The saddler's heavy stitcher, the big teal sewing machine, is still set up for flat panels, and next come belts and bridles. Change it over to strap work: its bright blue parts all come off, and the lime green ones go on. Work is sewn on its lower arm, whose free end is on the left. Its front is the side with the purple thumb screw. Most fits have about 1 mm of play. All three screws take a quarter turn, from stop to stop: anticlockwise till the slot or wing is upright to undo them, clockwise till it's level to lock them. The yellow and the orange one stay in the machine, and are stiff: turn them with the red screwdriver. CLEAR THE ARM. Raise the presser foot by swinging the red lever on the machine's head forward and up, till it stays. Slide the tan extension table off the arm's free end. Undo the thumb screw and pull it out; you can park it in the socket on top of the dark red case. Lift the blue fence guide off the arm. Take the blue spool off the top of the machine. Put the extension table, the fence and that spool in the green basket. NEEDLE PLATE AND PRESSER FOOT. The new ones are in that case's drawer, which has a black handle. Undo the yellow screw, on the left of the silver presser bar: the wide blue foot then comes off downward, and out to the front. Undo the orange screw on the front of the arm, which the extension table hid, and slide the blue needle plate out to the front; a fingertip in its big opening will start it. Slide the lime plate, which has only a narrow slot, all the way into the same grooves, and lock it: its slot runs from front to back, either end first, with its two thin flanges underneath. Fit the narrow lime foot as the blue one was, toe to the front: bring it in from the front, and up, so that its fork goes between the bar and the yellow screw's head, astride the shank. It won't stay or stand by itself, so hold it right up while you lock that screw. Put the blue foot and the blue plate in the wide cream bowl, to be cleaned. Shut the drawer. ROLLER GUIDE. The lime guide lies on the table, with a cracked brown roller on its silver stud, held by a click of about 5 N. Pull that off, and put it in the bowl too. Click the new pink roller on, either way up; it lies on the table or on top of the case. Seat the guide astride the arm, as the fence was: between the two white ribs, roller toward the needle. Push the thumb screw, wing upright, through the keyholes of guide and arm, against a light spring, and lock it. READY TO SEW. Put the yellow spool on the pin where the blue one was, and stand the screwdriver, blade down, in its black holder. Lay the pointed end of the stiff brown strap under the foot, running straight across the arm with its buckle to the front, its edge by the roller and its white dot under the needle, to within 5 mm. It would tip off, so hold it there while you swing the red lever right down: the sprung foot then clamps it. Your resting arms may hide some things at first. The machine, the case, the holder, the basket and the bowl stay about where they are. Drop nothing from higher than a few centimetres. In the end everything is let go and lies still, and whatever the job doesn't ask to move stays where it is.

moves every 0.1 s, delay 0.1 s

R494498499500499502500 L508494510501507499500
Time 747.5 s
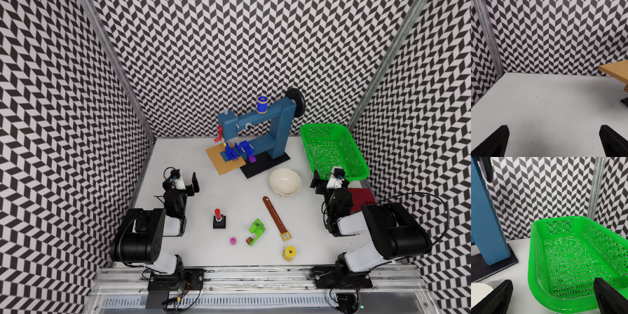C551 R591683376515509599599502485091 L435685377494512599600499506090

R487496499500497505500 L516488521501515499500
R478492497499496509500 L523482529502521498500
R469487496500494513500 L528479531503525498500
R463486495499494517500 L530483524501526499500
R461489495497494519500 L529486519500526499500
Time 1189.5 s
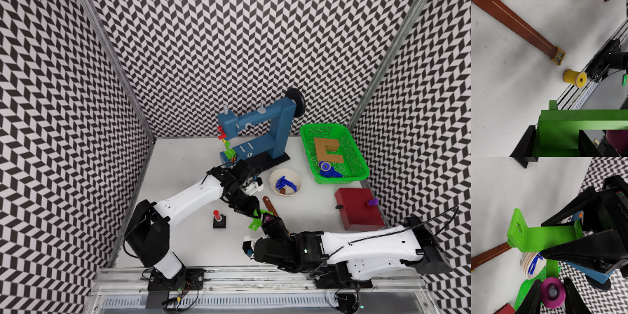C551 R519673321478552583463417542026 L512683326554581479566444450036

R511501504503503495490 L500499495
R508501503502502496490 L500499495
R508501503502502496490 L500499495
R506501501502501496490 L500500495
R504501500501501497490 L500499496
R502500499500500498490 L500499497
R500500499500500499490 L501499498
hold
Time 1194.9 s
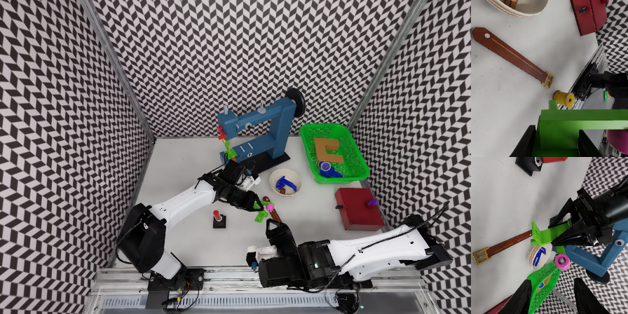C551 R522664311476556579470418549048 L516681335577564492554430454036

R503500503482499518500 L511458520516496471490
R500503501482497518500 L508454517517497470490
R498505500482496518500 L503451512518498470490
R498505500482496519500 L500448510519499470490
R496503499482496519500 L496446504520501471490
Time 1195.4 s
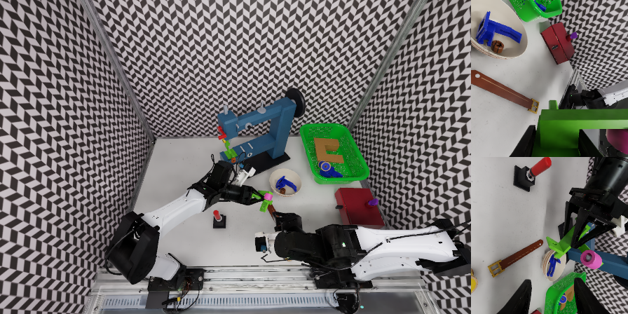C551 R525663315463565567491426567048 L517671341592538505535422447036

R495502498481495520500 L493445500521502471490
R493501497481495520500 L488445493523503472490
R493500497481495521500 L485446487524504473490
R491499496481495522500 L481447480526505474490
R491498495482495522500 L478448474527506475490
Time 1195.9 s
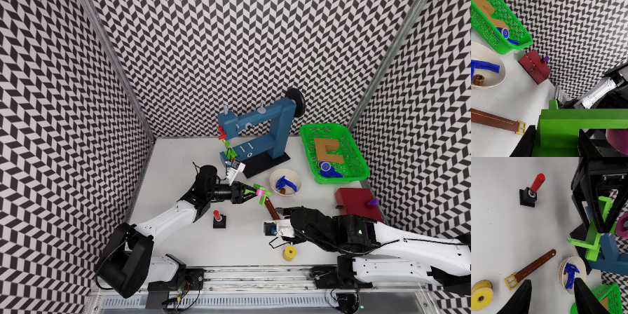C551 R527663317449568553507442581048 L512659339599509508512426434036

R489496495481495523500 L484458479523504482490
R488493495481495524500 L490467485517503488490
R488492496481496524500 L496476491512501492490
R488491495481496524500 L497485495508500495490
R489490495481495524482 L497489497507499496490
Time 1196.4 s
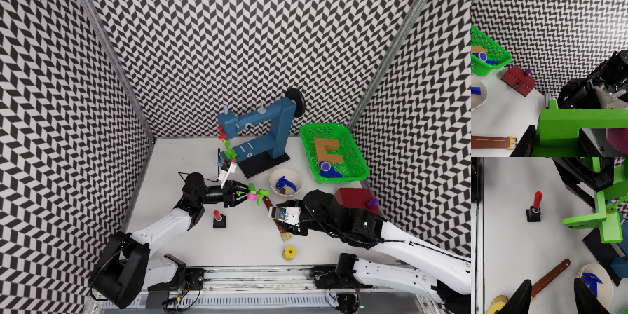C551 R527662320435564539520465591048 L509651335600495503499436423036

R489489496481495524482 L497491498506498497490
R490489496481494525490 L498493498505498497490
R491488495481494525500 L499494499503498498490
R492488495481493525500 L500497501
R493486495481493525500
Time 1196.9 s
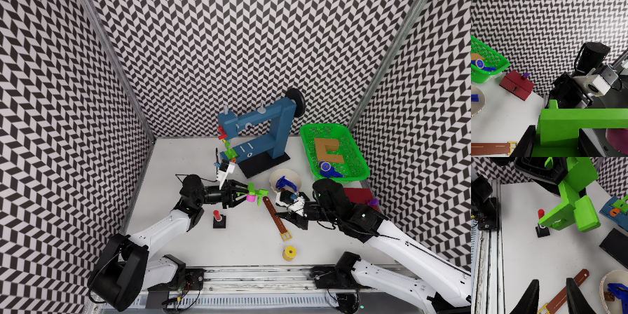C551 R527661323420554527528493596031 L508648333600492503497440420036

R494485496481493524500 L500501502
R495486497481493524500 L500501502
R496485498481493524500
R497485499482493524500
R498481501482492523500
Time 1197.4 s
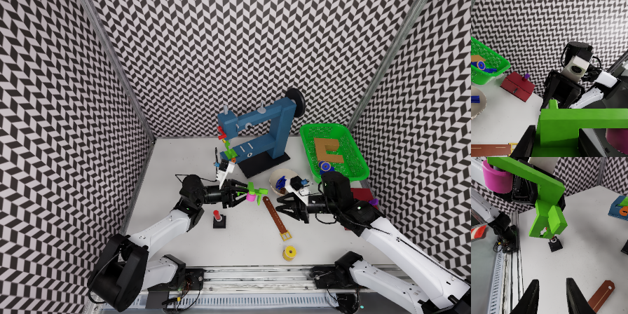C551 R527658327409537517527524593031 L508648334600492504498440420036

R499479502482492523500
R499479502483492521500
R499481500484492518500
R499482499487493515500
R499486497492494511500
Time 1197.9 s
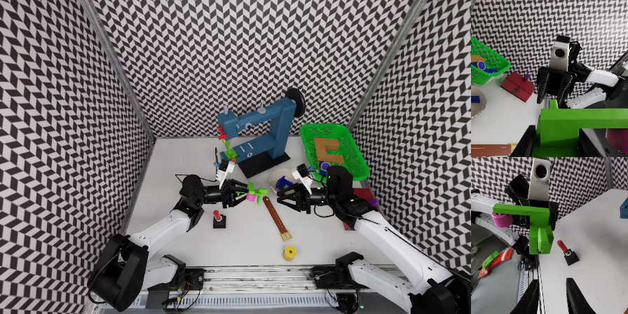C551 R528653331402520509518547586031 L508648334600492504498440420036

R500489496493494509500
R501490497492494508500
R501492500491495508500
R502493500491495507500
R501494498492495506500
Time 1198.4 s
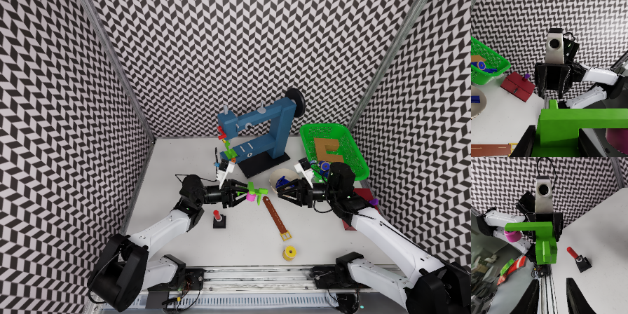C551 R527649333401510504509560580031 L508648334600492504498440420036

R501495496496496505500
R501497495498496503500
R501499494500497502500
R501500495
R501500495
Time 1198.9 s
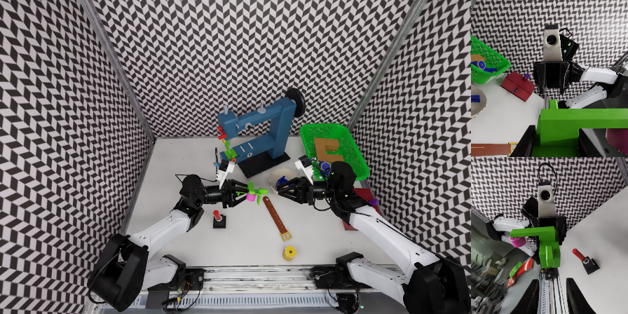C551 R527648333400507501506563577031 L508648334600492504498440420036

R501501496
R501502496
R501501497
R501500498
hold
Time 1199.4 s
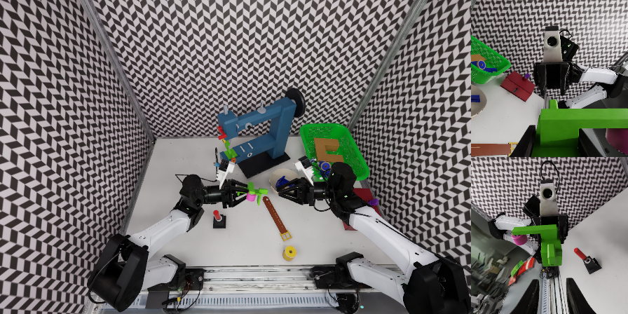C551 R528648333400507500504563577031 L508648334600492504498440420036

hold
hold
R495500500501499501500
R491500501
R488500502501498502500
R490501503
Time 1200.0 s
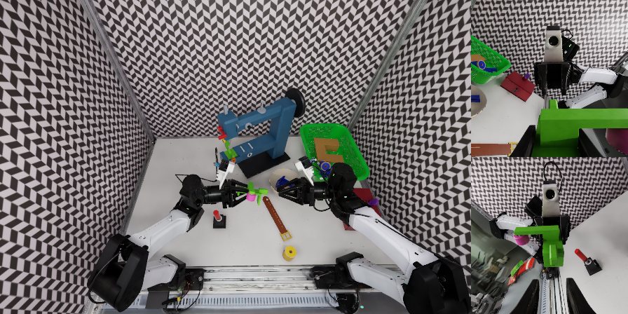C551 R527647332400505498502562579031 L508648334600492504498440420036

R490502504
R490501504
R488501504
R488502506
R491502506
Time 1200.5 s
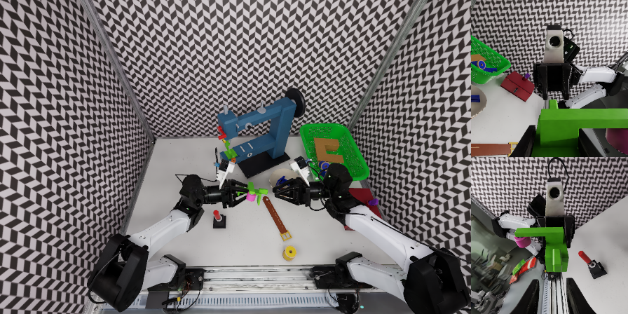C551 R523648331400504496499562579031 L508648334600492504498440420036

R494501506
R496500506
R496500505
R496500505
R497500504
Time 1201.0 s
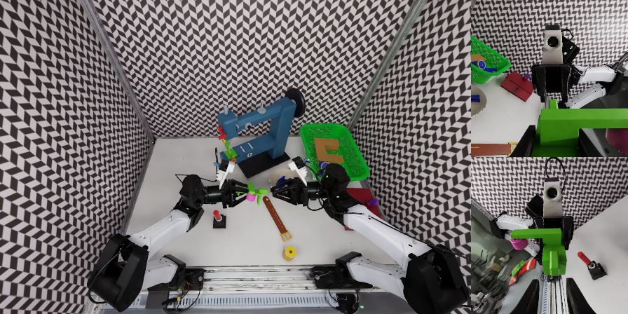C551 R522648332400504497500562578031 L508648334600492504498440420036

R499498503
R499497501
R499496501
R500496500
R500497500
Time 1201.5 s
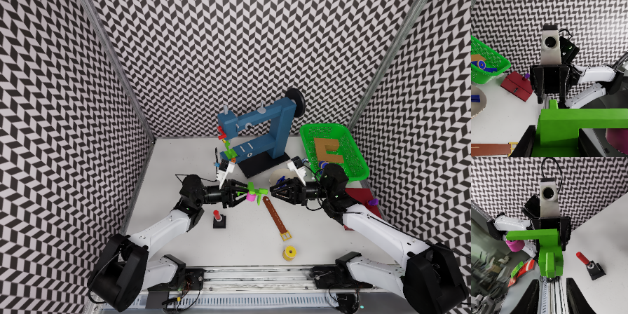C551 R522648333400505498501562578031 L508648334600492504498440420036

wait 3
R495500500
R491500500
R489500500
R492500501
R494499502501501501500
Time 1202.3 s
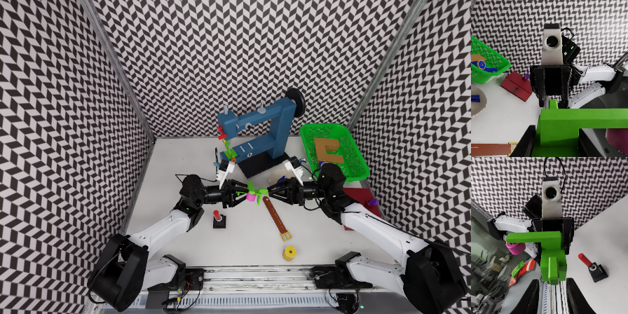C551 R519648332400505496500562578031 L508648334600492504498440420036

R493499502
R491500502
R490500502
R493499502
R497499502
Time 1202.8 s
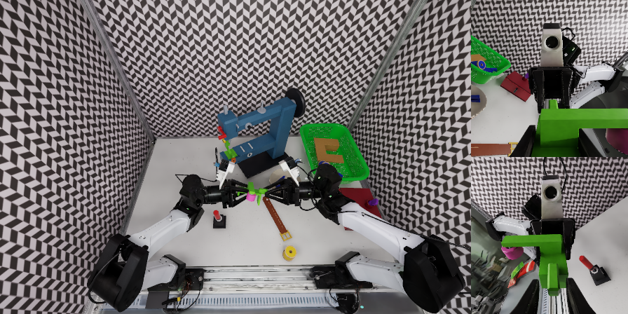C551 R516649332400504496500562578031 L508648334600492504498440420036

R499499502
hold
hold
hold
R500500501500500500469
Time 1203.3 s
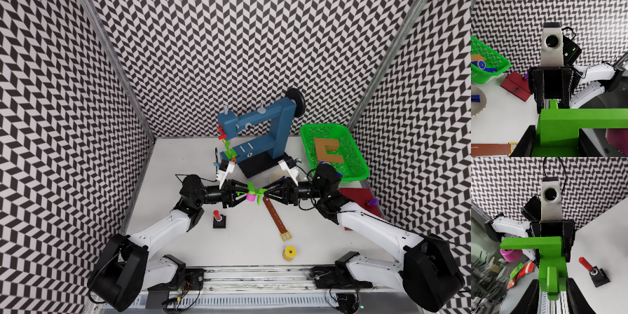C551 R516648333400504497500562579031 L508648334600492504498440420036

R500500500500500500469
R500500500500499500489
R500499500500500500490
R500499500500500500490
R500499500500500500490
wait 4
L501500500500500500518
L501500500500500500518
L501500500500500500517
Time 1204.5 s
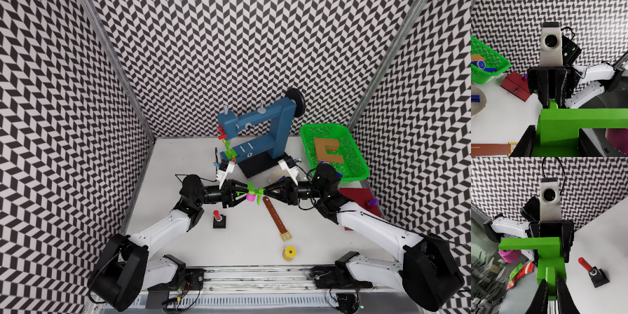C551 R515648333400504498501562579012 L508648334600492504498440420052

L500500500
R500502499
R500502499
R500502499 L494500497501500500500
R500502499 L488500495502500499500
R500502499 L483501494
R500502499 L480502492
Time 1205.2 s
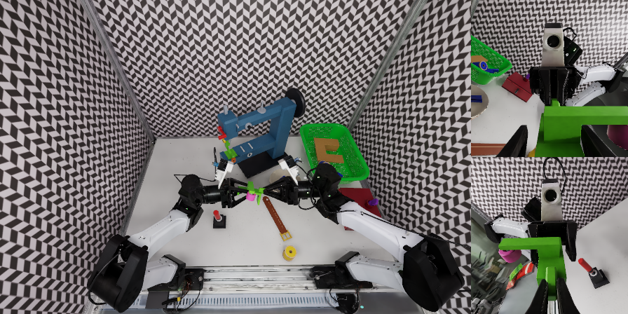C551 R515648333400504498500561579012 L506648335599492506500440420052

L481501491
L483501491502503500500
L485501491501503500500
L487501491501503500500
L489502490501503500500
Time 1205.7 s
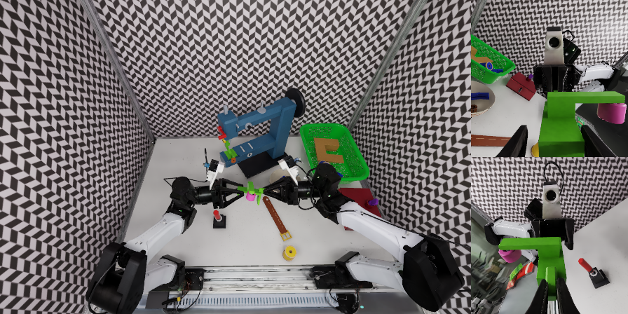C551 R515648333400504497500561579012 L499649335599492507500441419052

L490502491501503500500
L489502491
L490502492
L493501492
L496500492
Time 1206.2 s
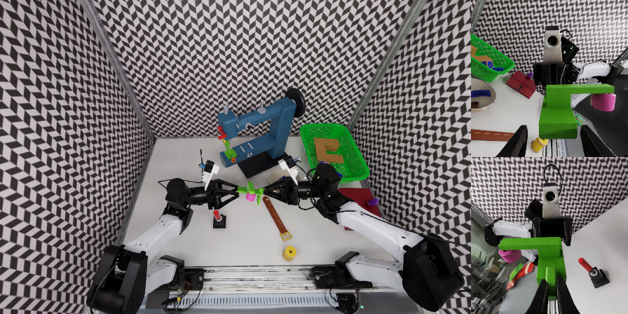C551 R515648333400504497501562579012 L496649334600492505499441419052

L498501492
L498501493
L498501494
L498502494
L498501495
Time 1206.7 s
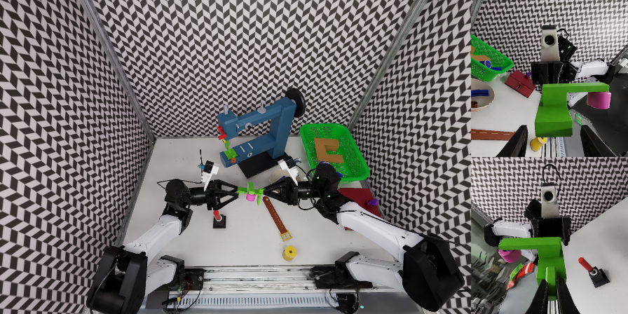C551 R515648333400504497501562579012 L496649333600491504498442419052

L499501497
hold
hold
hold
hold
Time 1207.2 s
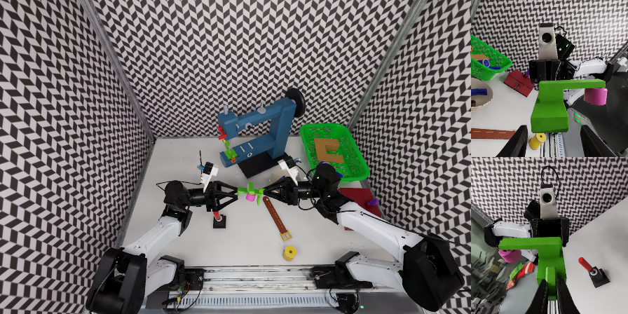C551 R515648333400504497501562579012 L495649332600491503498442419052

R497503513503507499490 L486502500
R494507526506514498490 L472503500
R492511537509519497490 L469501506501497499500
R492514545511523496490 L475498510504497498500
R495512547514524495490 L489496521508492497500
R497508547516525494490 L496496532511487497500
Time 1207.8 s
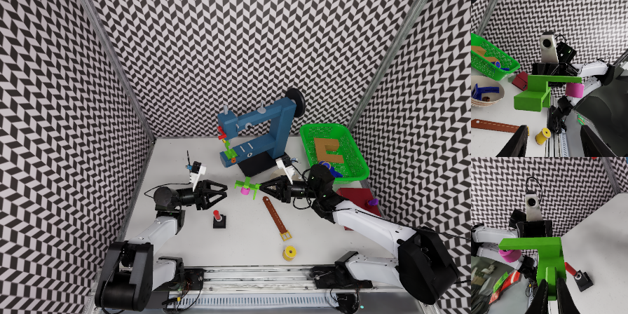C551 R513654341401509513516559579012 L486651336599490510502442419052

R499501535514518496490 L500494526509488497500
R501499536514518495490 L499498537510483499500
R502499538515519495490 L499502545510479502500
R500496531514515496490 L500503539507483502500
R501496533514516495490 L499509541507481505500
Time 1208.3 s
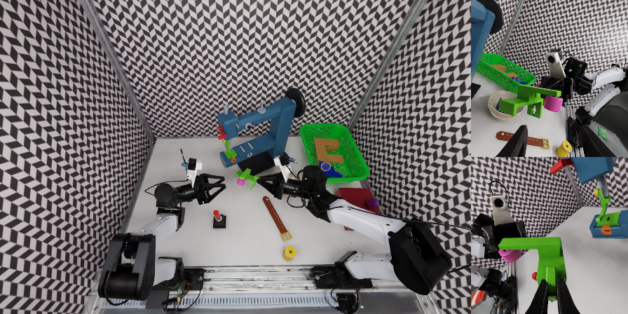C551 R513661354409516539541548578012 L484650347596487526517452414052

R503494535515518494490 L497516544507479508500
R505495539517520492490 L495521547507478513500
R507497541517522491490 L494525547507477516500
R509497541517523490490 L493529543507478520500
R511496540517523489490 L492534539506480522500
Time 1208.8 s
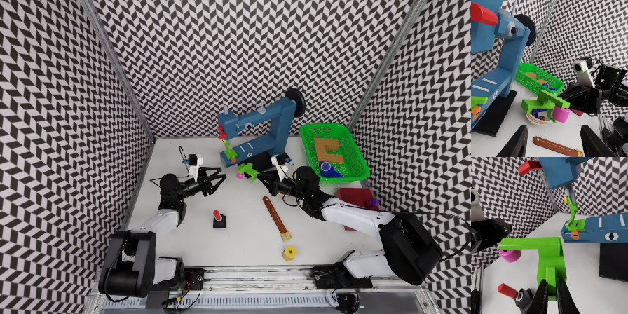C551 R515666363420521556560535572012 L482656359589494545540461417052

R513495538517523489490 L491537535505482524500
R515494537517523488490 L490538532504484526500
R515494535516522488490 L489538526503486528500
R515493534515521488490 L489537523503488529500
R510489535513517491490 L488537518502491530500
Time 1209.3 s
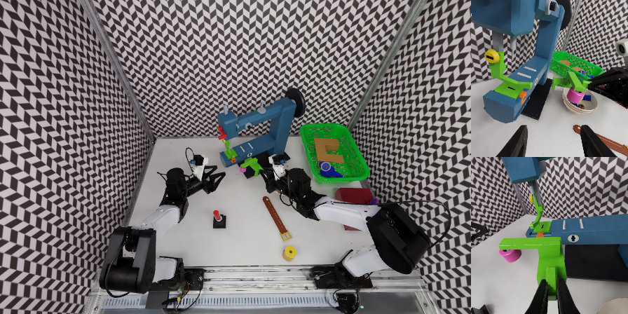C551 R520673373443526578582512556012 L477669370575516564566482428052

R505487536512514493490 L487538515501493531500
R498485536510510496490 L491528510501496523500
R494485534509506499490 L496518506500498515500
R493485530507504500490 L500509504500500509500
R495484522507502501490 L503504504501500506500
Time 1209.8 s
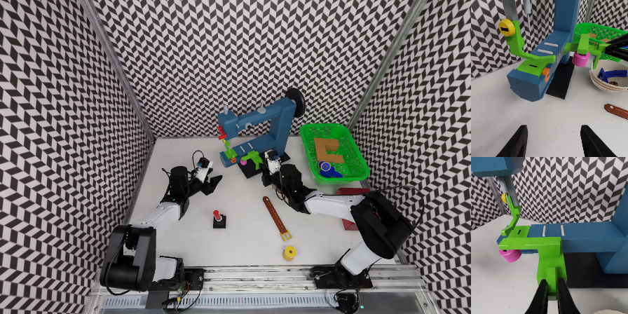C551 R519675383453526584588502548012 L473679373565533569573498432052

R495484519506502502490 L504501504501501504500
R496485518506502502490 L504499504501501503500
R495487520505502502490 L503499503
R496487519505502502490 L502499502
R497487519505502502490
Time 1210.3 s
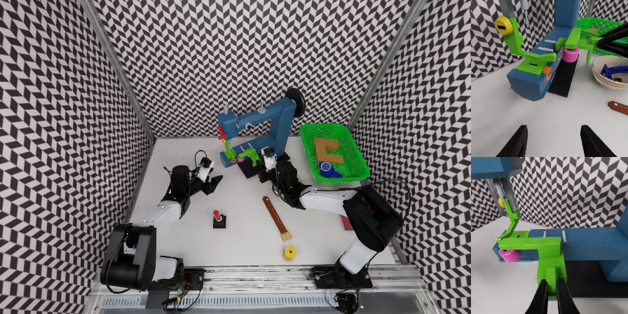C551 R517674387454526585588502548012 L474679374564534569573501432052

R497487519505502501490
R498487518505501501490
R499488515505501501490
R500489512504501501490
R500490510504501501490
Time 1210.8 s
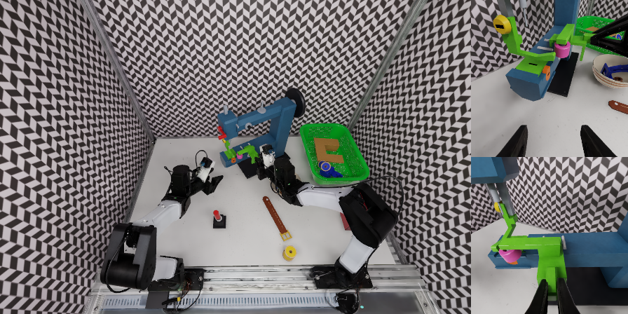C551 R516674390454525585588502547012 L474679374564535569573502432052

R499489510504501501490
R499490510504501501490
R499490510504501501490
R500491508504501501490
R501493505503501501490
R501495503
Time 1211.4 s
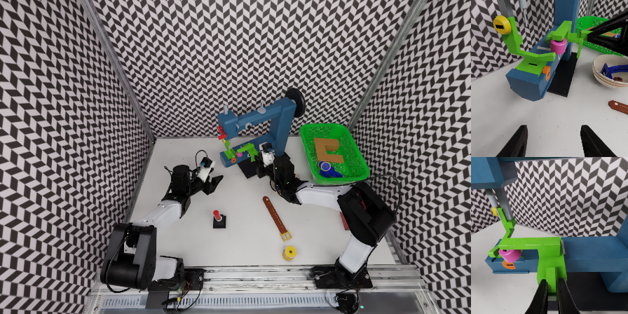C551 R515672392454522586588501547012 L474679374564535569573502432052

R500496502
R500498501
hold
hold
hold
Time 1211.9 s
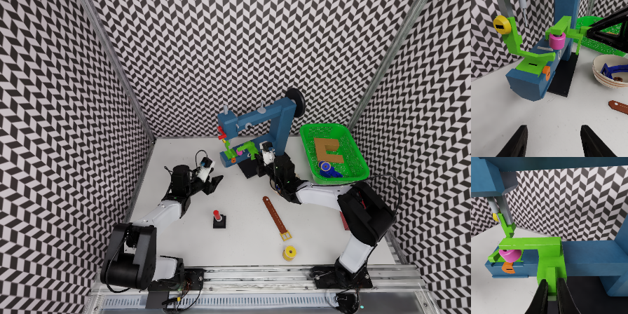C551 R515671392455521587589501546012 L474679374564535569573502432052

hold
R498503503
R496504507
R494505510
R494504511
R494503511
R494502511
R494502510
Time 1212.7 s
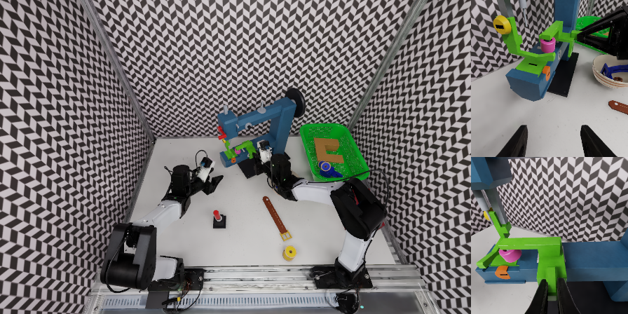C551 R513673397455522587589501546012 L474679374564535569573502432052

R495503508
R496502505
R496502503
R497502503
R496502504
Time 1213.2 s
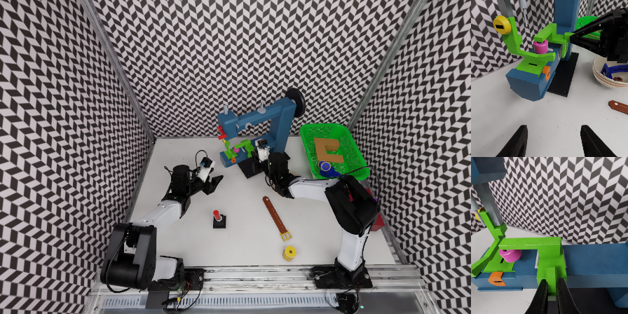C551 R512675399456522587589501545012 L474679374564535569573502432052

R497502504
R497503503
R497503503
R497502502
R497501501
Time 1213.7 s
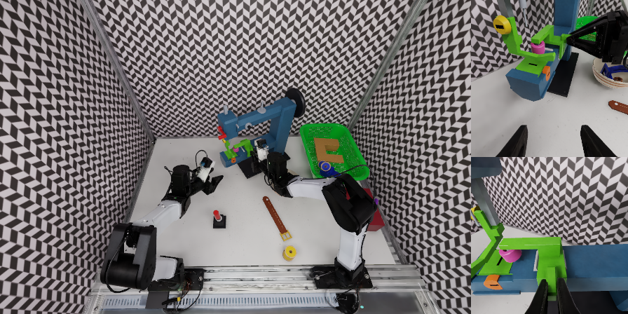C551 R511676401456521587589501545012 L474679374564535569573502432052

hold
R498499500
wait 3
R500503499498499499490
R500506499
R500509498497499498490
R500512498496499498490
R501515497495499497490
R501518497495499497490
R501517497495499497490
R501517496495499497490
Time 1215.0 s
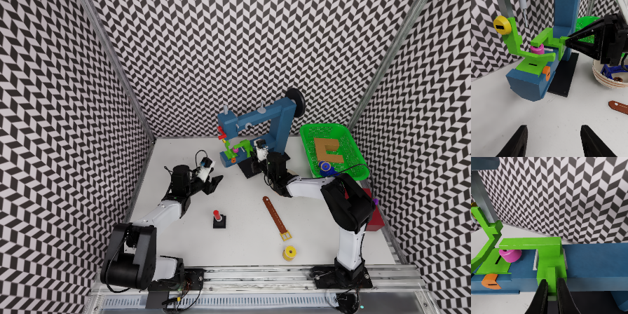C551 R511678401455523587589501546012 L474679374564534569573502432052

R502518496495500497490
R502517496495500497490
R502516496495500497490
R502515496495500497490
R502515496495500497490
R502515496495500497490
R502515496495500497490
R502515496495500497490
R502515496495500497490
R502515496495500497490
R502514497495500497490
R502514497496500497490
R502514497496500497490
R502514497496500497490
R502513497496500497490
R502512497496500497490
R502512497496500498490
R502512497496500498490
R502511497497500498490
R502511497497500498490
R501508498498500499522
R501506499500500500522
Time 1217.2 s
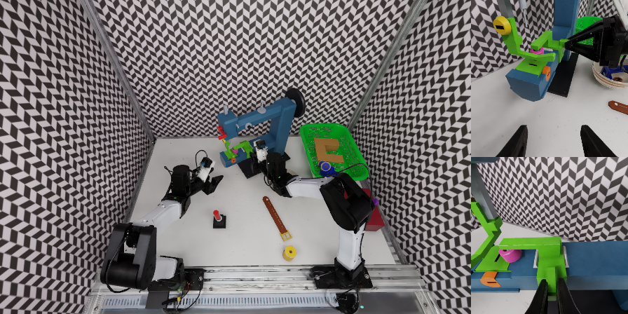C551 R511680401455526586589500546015 L474679374564534569573502432052

R501499498502500502517
R495465505513500509500
R494442502518500513500
R496434497520500514500
R502427491520500515500
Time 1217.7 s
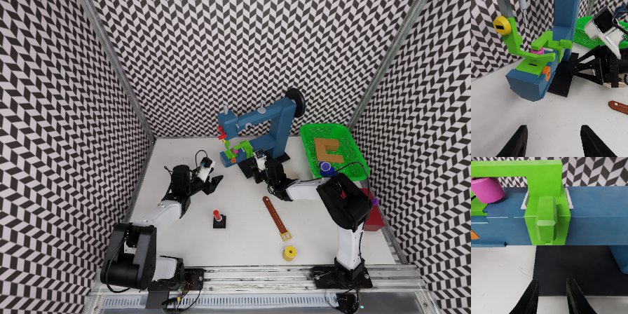C551 R516698394460545580589497546032 L474679374564534569573502432052

R498418498523500517500
R492415507524500517500
R487420514523500517500
R487427514522500516500
R487428514522500516500
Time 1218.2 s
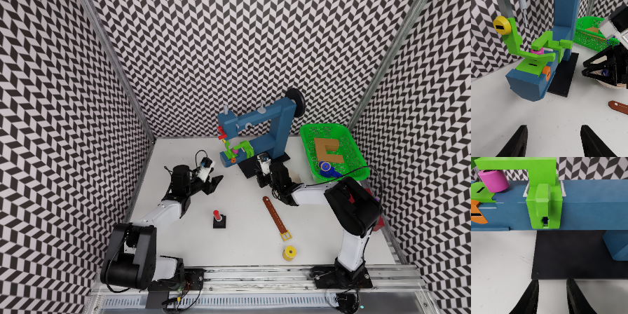C551 R518695390459544580589498546032 L474679374564534569573502432052

R487428514522500516500
R494428504520501515500
R510434499514504514500
R527447495506507511500
R530467495501507508500
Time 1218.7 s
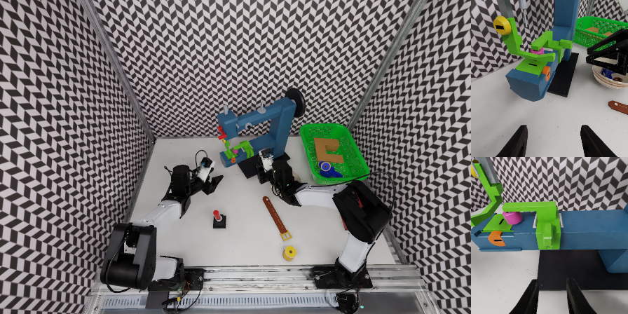C551 R519680388457533584589501546032 L474679374564534569573502432052

R536486496495508505500
R540498495491509504500
R541500493489509503500
R542496491489510504500
R541495491489509504500
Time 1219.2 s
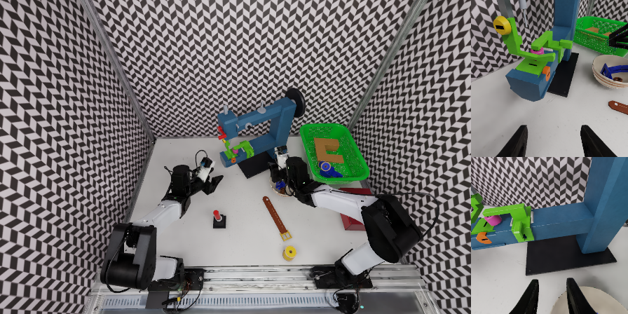C551 R536677385467544584594507533032 L474679374564534569573502432052

R539497490489509504500
R540500490488508503500
R539500490487508503500
R537497491488508504500
R536493492489508504500
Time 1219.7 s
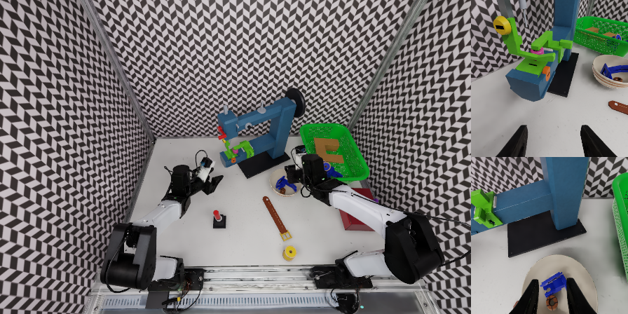C551 R552679379478560577598512519032 L474679374564534569573502432052

R535487494490508504500
R534486495492508504500
R534486494491508504500
R535489493491508504500
R534489494491507504500
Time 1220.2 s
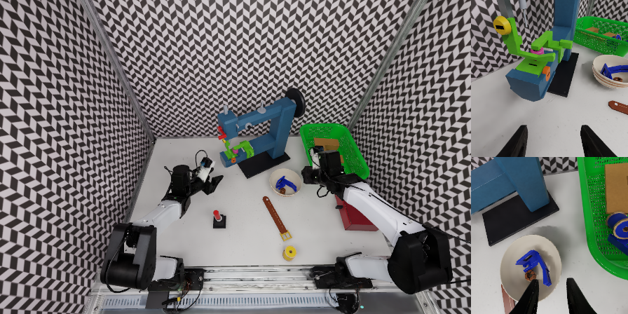C551 R571679372488576564599515501032 L474679374564534569573502432052

R535489493491507504508
R535490493491507503508
R534490493492506502505
R535492493492506501500
R536494493491505501500
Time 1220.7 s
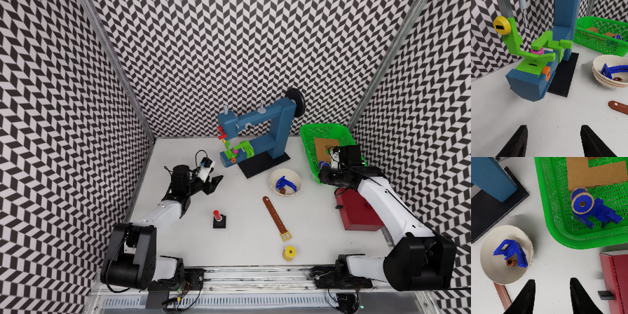C551 R587678365495586551597516483040 L474679374564534569573502432052

R536496494490505501500
R537498494489505501500
R537499493489505501500
R538499493490505501500
R539498493490505501500
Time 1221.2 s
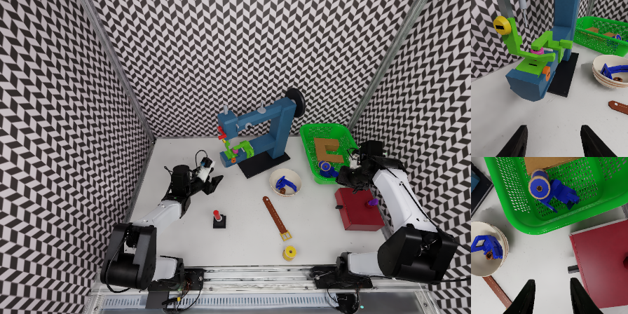C551 R603677357499594534594512467040 L474679374564534569573502432052

R540499493489505501500
R540499494489505501500
R541500493489505501500
R543500491489505500500
R545501490489506499500
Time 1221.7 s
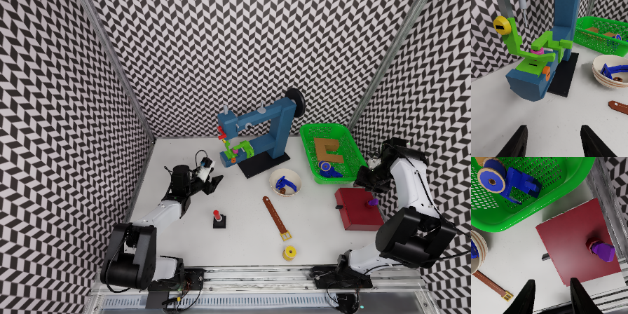C551 R618676351499599516588509454040 L474679374564534569573502432052

R543504491489505499500
R538506492490504499500
R533507494492503499500
R528507496494502499500
R523506501497500498500
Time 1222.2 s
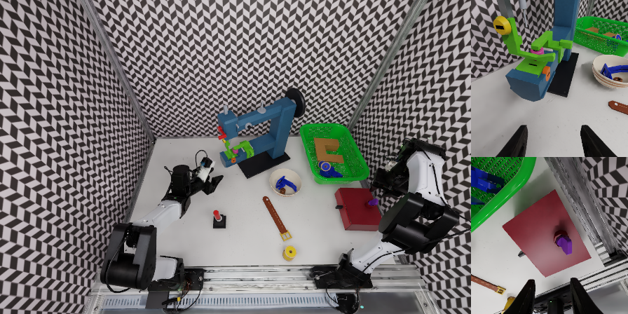C551 R630676345499600503584502446040 L474679374564534569573502432052

R518510505
R514513508
R513515509501499498500
R513518509
R514519510
